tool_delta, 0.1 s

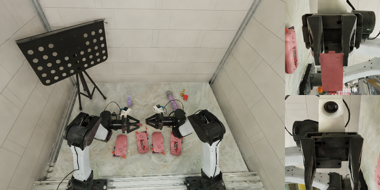R 54 764 421, -100 0 -3, 0 100 -1, 24. L -7 762 399, 100 0 2, 0 -100 1, 53. Camera 902, 2 78 63, 100 -3 0

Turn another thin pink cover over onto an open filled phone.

R500500500500500500490 L499499504500500500499
